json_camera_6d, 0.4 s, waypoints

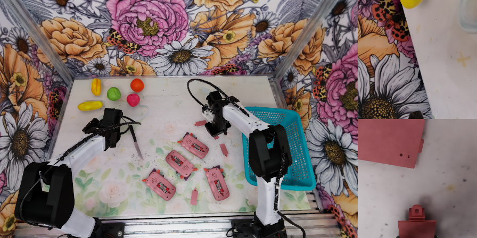R 171 69 909, -1 49 87, 88 -41 24, 23. L -382 42 807, -77 -11 62, 42 64 64, 0. Camera 843, 1 -48 -88
{"right": {"position": [0.171, 0.069, 0.909], "rotation": [-0.471, -0.770, 0.430, 0.882, -0.408, 0.235], "gripper": 0.023}, "left": {"position": [-0.382, 0.042, 0.807], "rotation": [0.473, -0.756, 0.452, 0.422, 0.645, 0.638], "gripper": 0.000}}

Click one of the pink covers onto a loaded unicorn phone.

{"right": {"position": [0.163, 0.055, 0.865], "rotation": [-0.482, -0.763, 0.431, 0.876, -0.417, 0.242], "gripper": 0.000}, "left": {"position": [-0.382, 0.042, 0.807], "rotation": [0.473, -0.756, 0.452, 0.422, 0.645, 0.637], "gripper": 0.000}}
